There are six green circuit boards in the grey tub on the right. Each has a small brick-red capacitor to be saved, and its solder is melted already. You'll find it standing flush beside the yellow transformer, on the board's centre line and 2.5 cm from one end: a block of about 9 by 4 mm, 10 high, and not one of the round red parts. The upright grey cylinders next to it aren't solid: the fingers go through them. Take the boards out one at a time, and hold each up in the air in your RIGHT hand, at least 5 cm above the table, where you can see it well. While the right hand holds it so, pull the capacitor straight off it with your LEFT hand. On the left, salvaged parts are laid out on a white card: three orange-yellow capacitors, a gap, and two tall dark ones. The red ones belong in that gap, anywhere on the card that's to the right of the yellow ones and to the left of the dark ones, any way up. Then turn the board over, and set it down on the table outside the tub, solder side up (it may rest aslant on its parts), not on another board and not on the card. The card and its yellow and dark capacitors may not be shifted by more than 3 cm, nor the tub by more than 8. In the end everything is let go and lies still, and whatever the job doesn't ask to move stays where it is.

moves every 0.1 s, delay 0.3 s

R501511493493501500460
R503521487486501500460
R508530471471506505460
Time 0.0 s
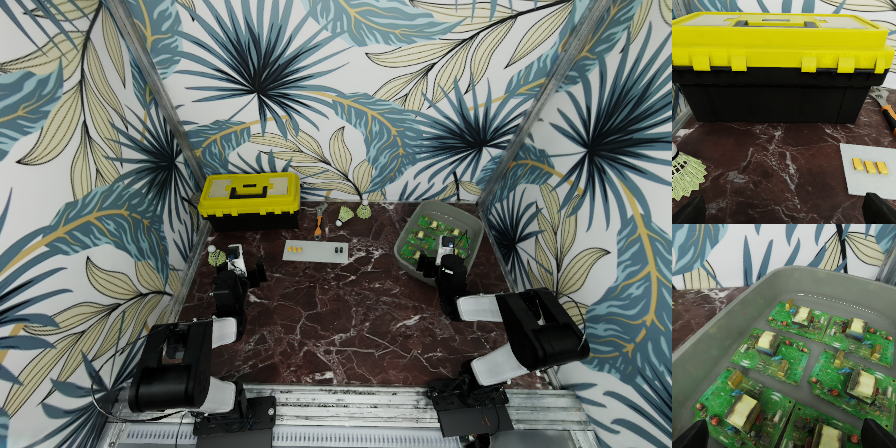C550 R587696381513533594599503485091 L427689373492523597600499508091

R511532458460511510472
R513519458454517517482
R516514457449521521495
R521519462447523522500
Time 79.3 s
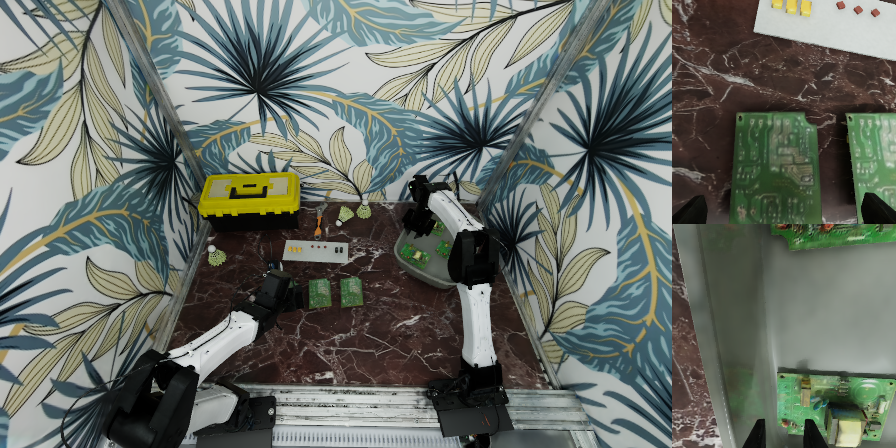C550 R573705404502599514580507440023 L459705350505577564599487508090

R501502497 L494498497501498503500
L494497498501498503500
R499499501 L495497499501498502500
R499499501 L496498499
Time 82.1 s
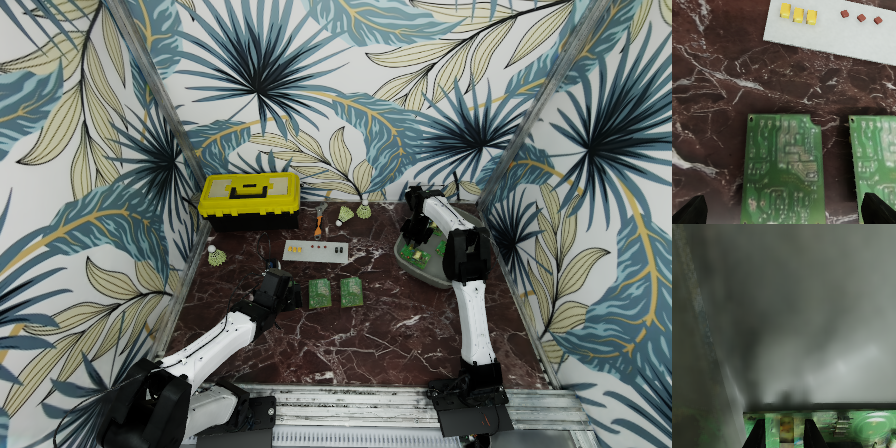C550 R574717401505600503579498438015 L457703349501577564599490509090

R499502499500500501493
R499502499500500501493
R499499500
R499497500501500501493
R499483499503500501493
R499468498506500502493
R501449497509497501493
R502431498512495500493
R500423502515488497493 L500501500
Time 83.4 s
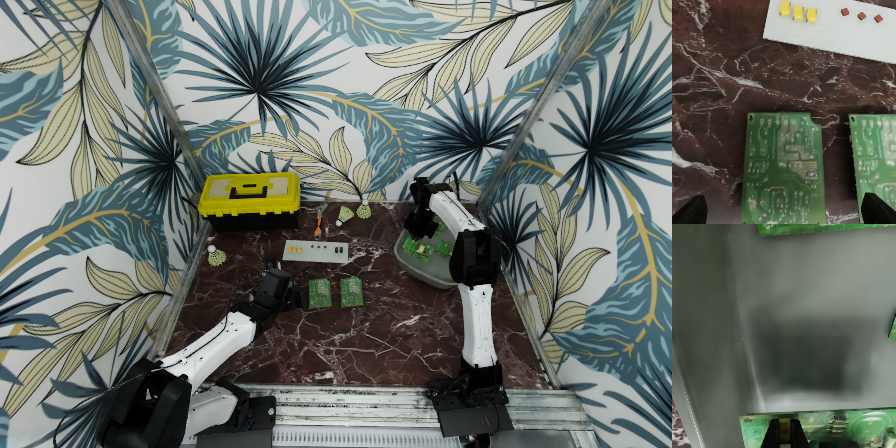C550 R575703401505599512581503442007 L457703349502577563599490509090

R485471482505453474493 L521489500497497482471
R485470482505448471493 L527482503497496477481
R485466483505445469493 L532474506498495473495
R483465482504441466493 L538468508499495469500
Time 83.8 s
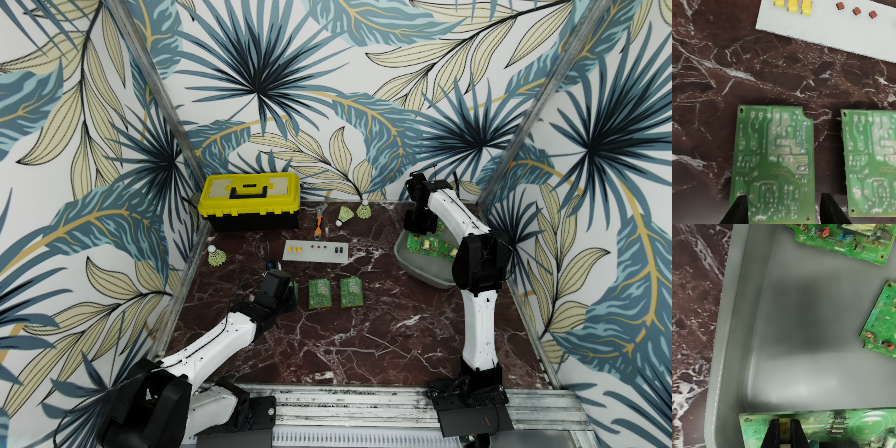C550 R573695397514597518595491471007 L460704347507579561598483511034

R481465481503439464493 L541466508498495466500
R480465479501437461493 L544463509498495464500
R479466478500437459493 L546458512499494462500
R479465478499438457493 L547454514501494460500
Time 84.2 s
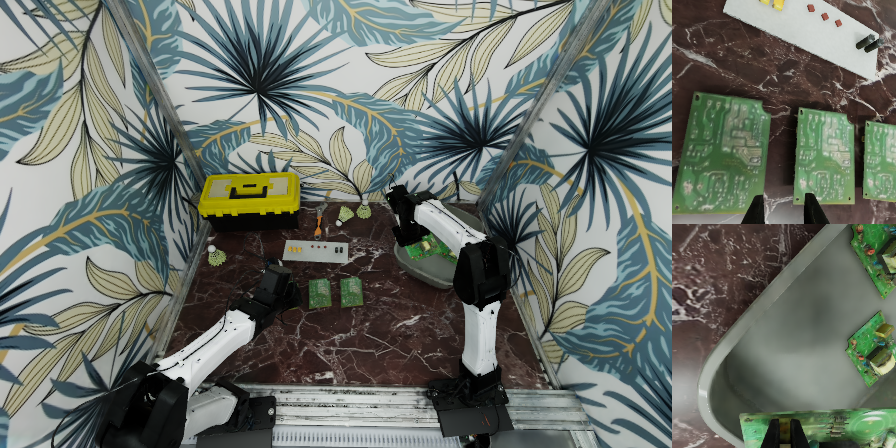C550 R566691390528592527590465527007 L468699348523577559590460517022

R479466477499439455493 L548452515501494459500
R478466477499442454493 L546451515502494459500
R478466477499444454493 L545453513501495460500
R478466478500449454493 L542458511501495462500
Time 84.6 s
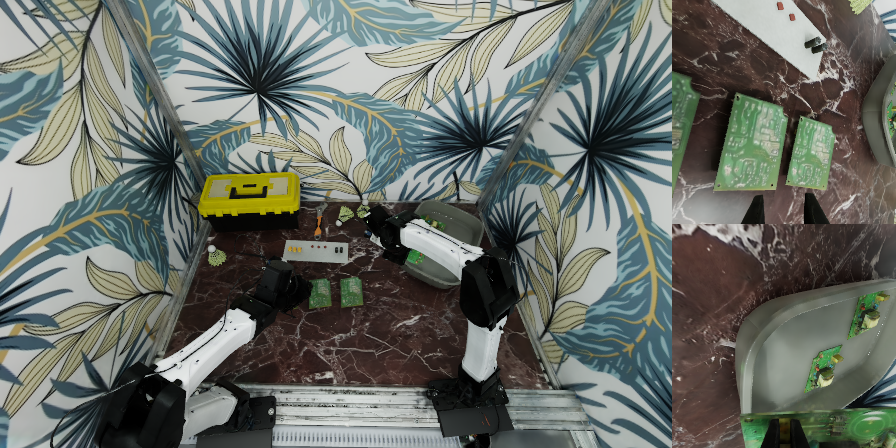C550 R555687381537583542537445575007 L480692349543569559570434526022

R479468478502452454493 L538465509499496464500
R480471479503457456493 L534473507498496469500
R481475479504461458493 L531474506499497471500
R482478482505467462493 L530479506499498477500
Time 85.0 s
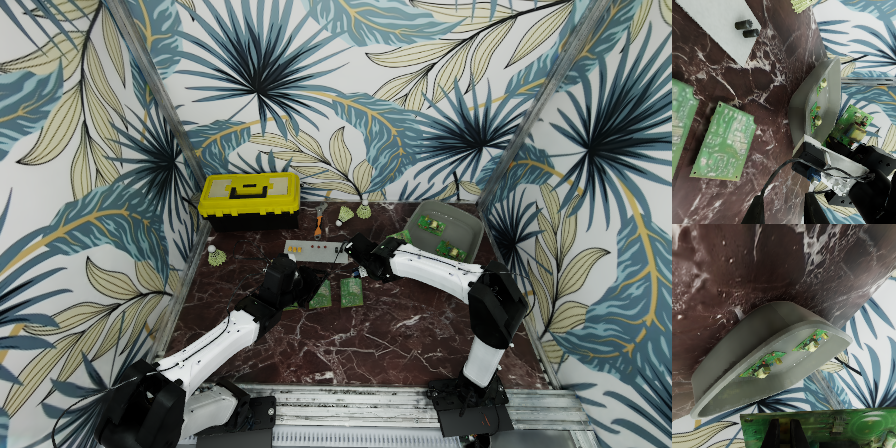C550 R543684371539570560465451580007 L493680351561550562540413529022

R484480483506471465493 L529485507499499481500
R487483486507477471493 L528493510498500488500
R490484487507481476493 L527498513499501492500
R492484491507487484493 L527495515500502495500
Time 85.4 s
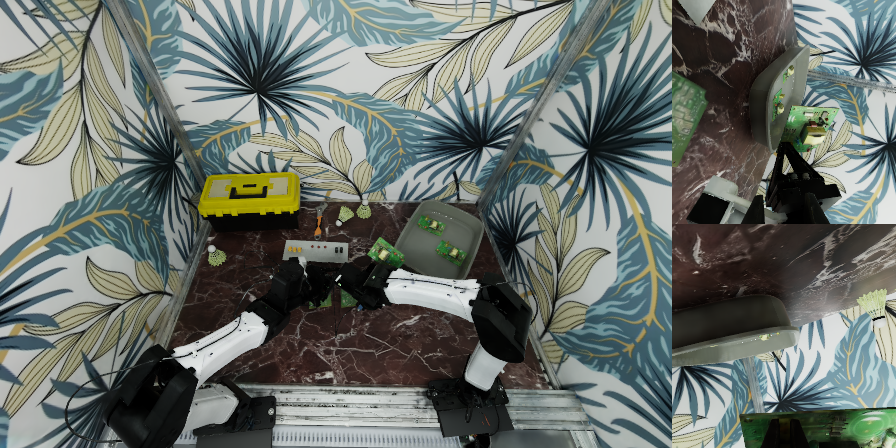C550 R534685361536557574421478557007 L503676351570537561518408535022

R494484493507491490493 L527490517502503496500
R497483497507495495493 L523486515504503496500
R500483499507497498493 L518487513504502497500
R500483500506498499493 L513489508503502497500
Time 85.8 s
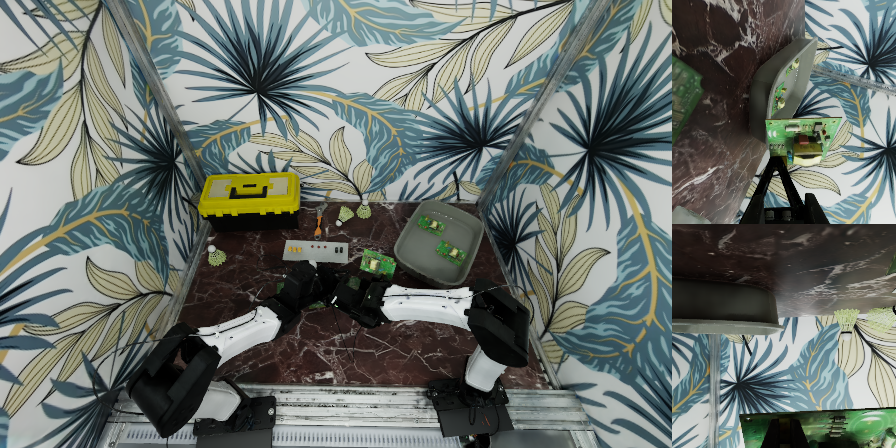C550 R531687356534550580408499540007 L510680353572538558514410541022

R500483500506499500493 L509489507503501497500
R500482500506499500493 L507490506503501497500
R500482500506499500493 L507491506503501498500
R500484500506499500493 L507491506503501498500
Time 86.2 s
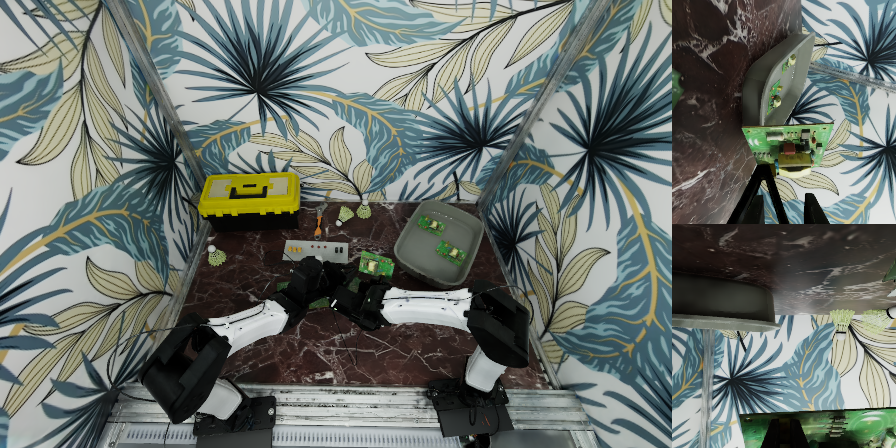C550 R530687355533548581407501537007 L514680355573537557514410540022

R501489500504499500493 L507491506503501498500
R501495500 L506491504503501498500
L504494502503501498500
L502497501
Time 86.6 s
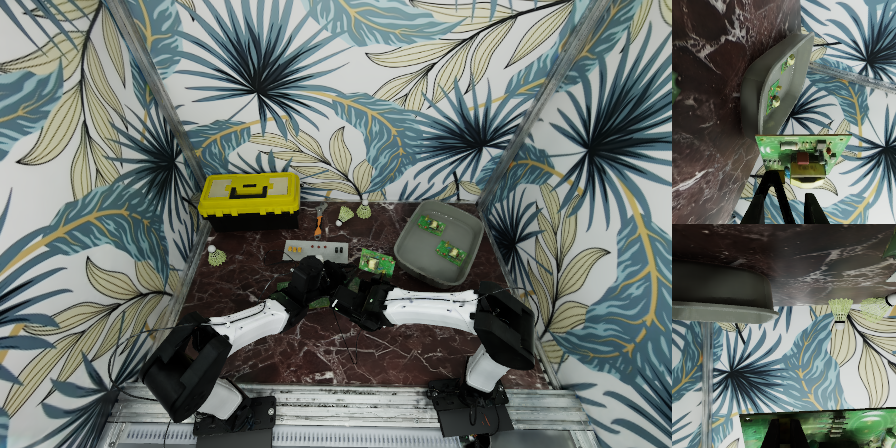C550 R530684355532545583407499536007 L514679356573536558513409540022

R500502500
hold
hold
hold
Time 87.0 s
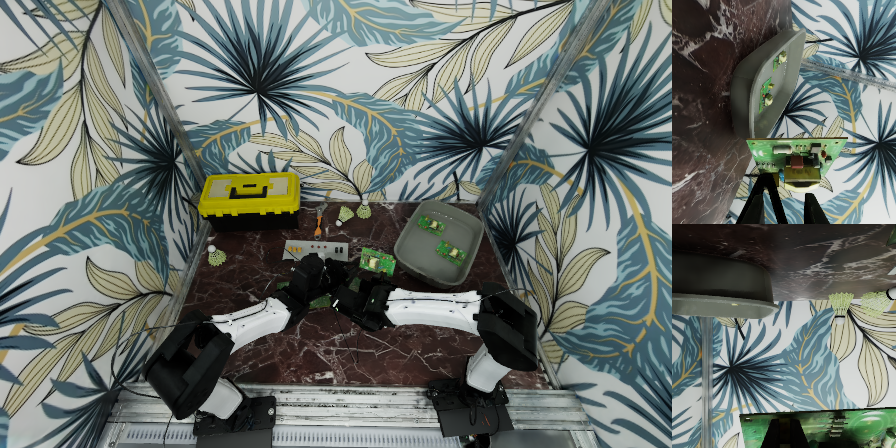C550 R530683355532543584407499536007 L516677357575533558512408538022

hold
L503500501
L507499503500501501500
L512498507
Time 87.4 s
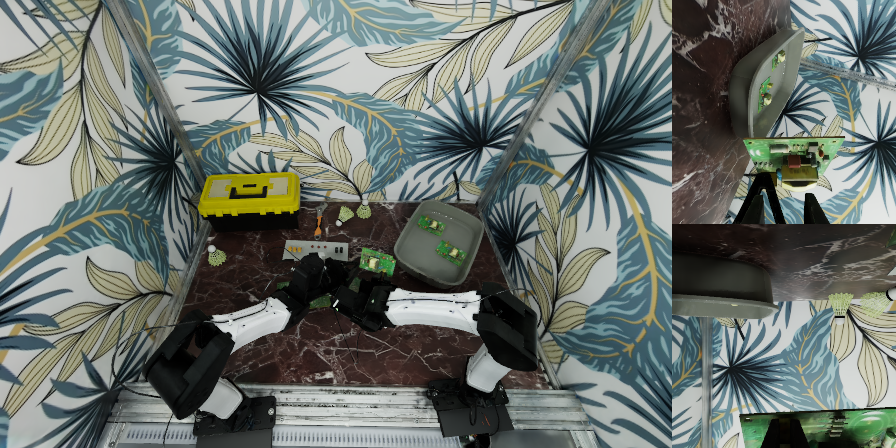C550 R530683355532543584407499536007 L516677357575533558512408537022

L515498510500502500500
L513503511
L511507511499501502500
L508507509
L507503507
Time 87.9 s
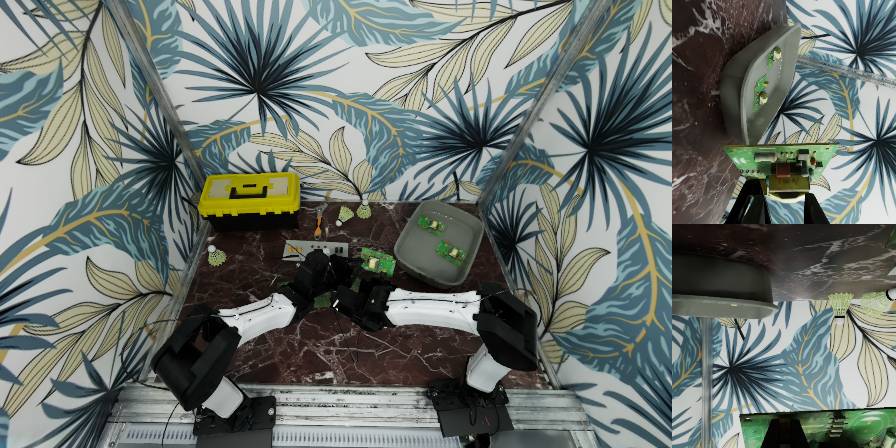C550 R530683355532543584407499536007 L519676359576532557511408536022

L504502503
L502501501
hold
hold
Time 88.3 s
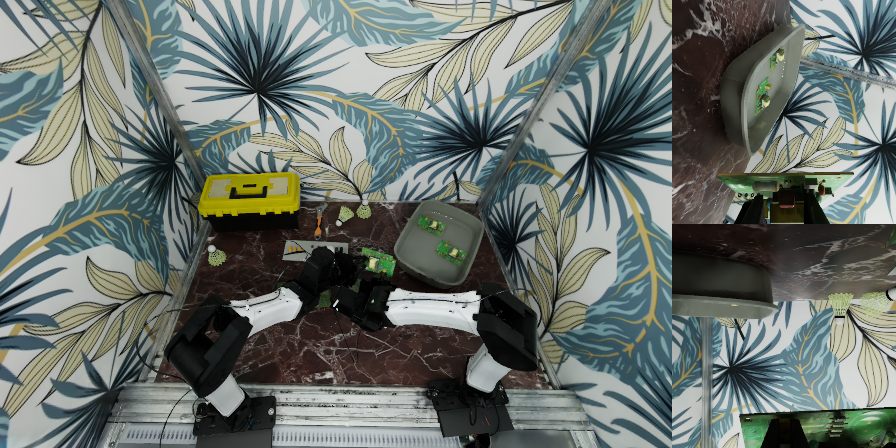C550 R530683355532543584407499536007 L522678362576533556512408537022

L501500501500500501478
L501500501500500501478
L499499498500500501494
L496497496
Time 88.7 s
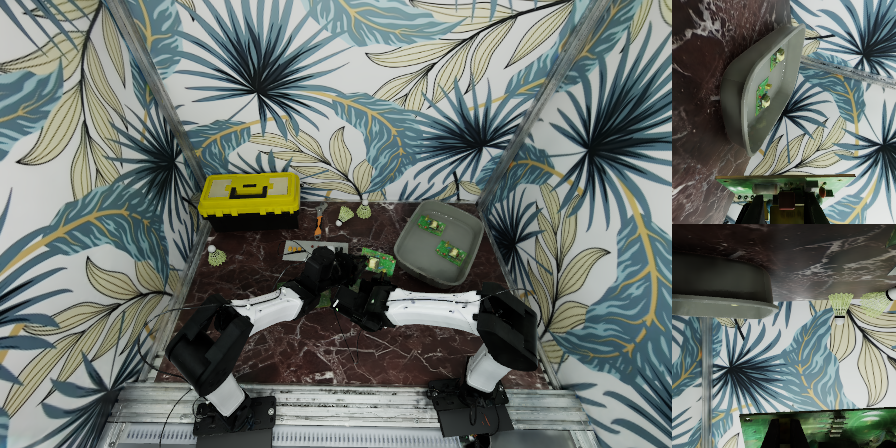C550 R530683355532543584407499536007 L523678362576533556513408537015

L492496490500500500500
L488494484
L500500500
L500500500
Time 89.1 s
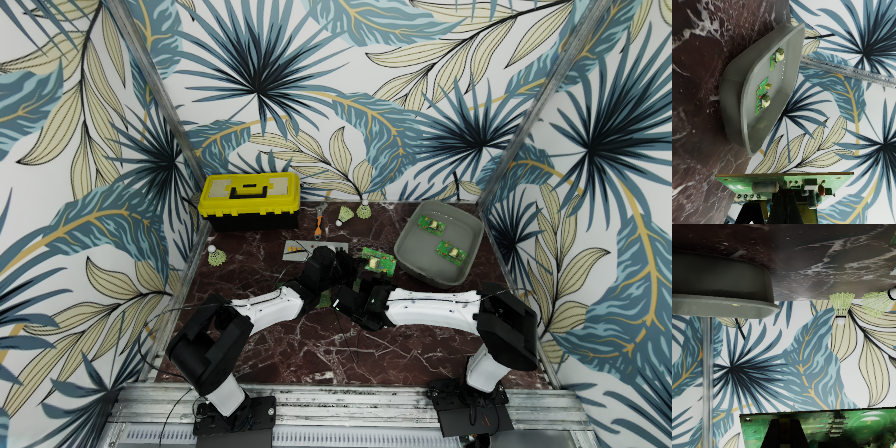C550 R530683355532543584407499536007 L523678362576533556513408537000

L501503502
L498502498
L498502498
L498502498
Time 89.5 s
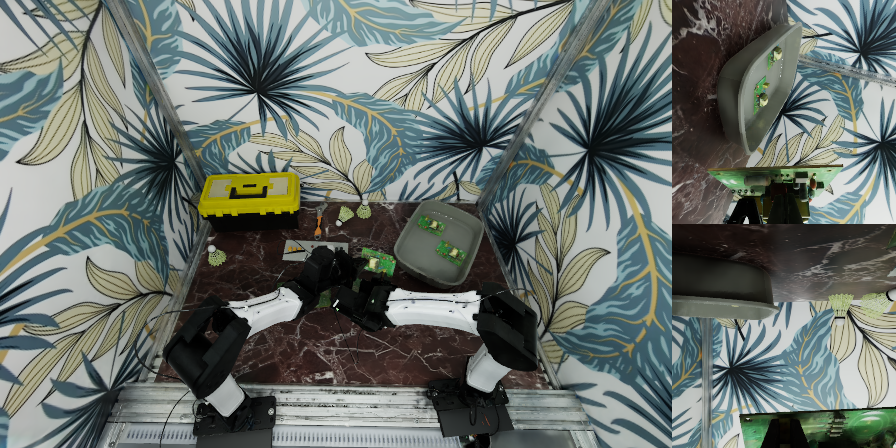C550 R530683355532544584407499536007 L522677362576533556513408536000

L498502498500500500522
L498502498500500500522
L498502498500500500515
L498502498
L498502498
L499501498
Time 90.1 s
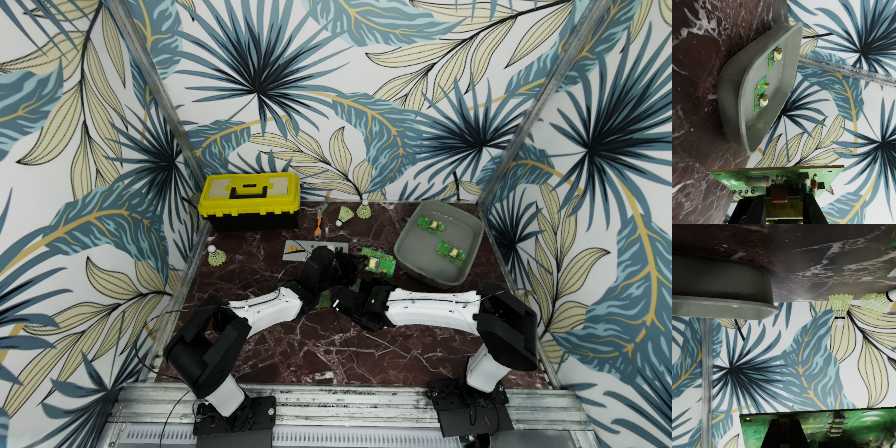C550 R530683355532544584407499536007 L522677362576533556513408536021

L499499500
L500498500
L501499502
L501502503499500500500
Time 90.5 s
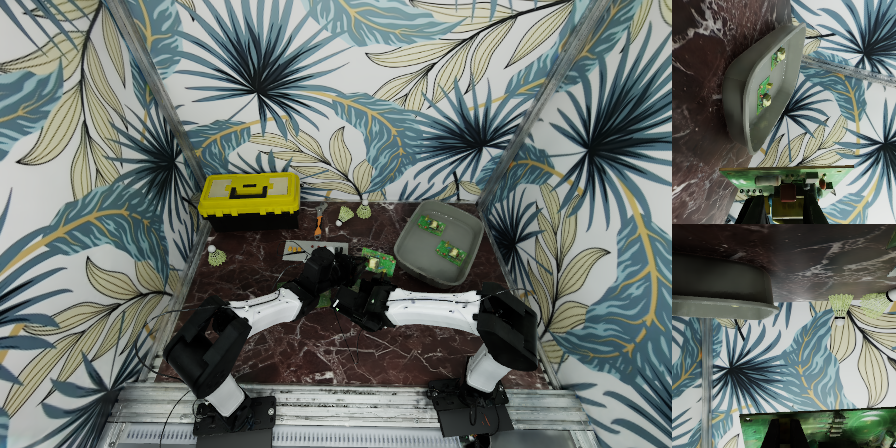C550 R530683355532544584407499536007 L522678361576534556513408537021

L501503503
L501504504
L501504504
L502504504
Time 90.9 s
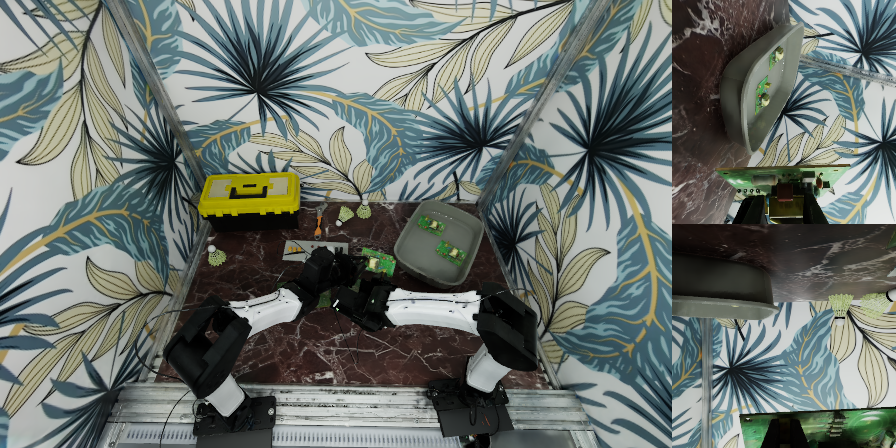C550 R530683355532544584407499536007 L522678361576533556513408536021

L502504503
L502504503
L501504504
L501504504
L502503504
L502500503
L501498502
L501498501
hold
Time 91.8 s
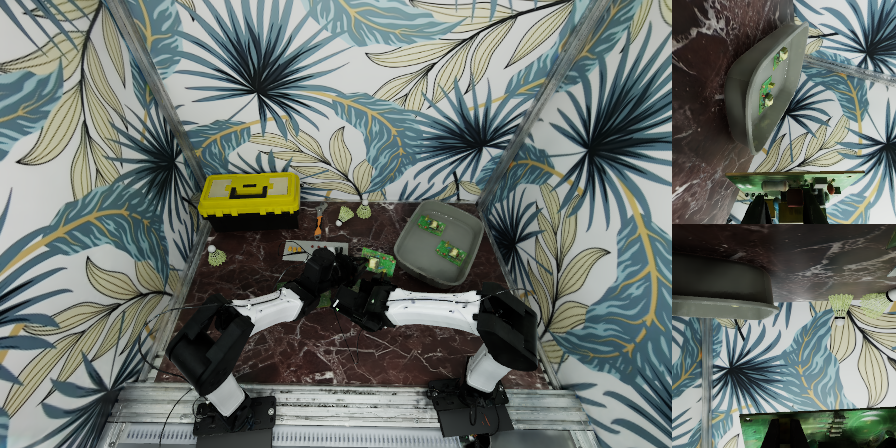C550 R530683355532544584407499536007 L523679362576534555514408537021

hold
hold
hold
hold
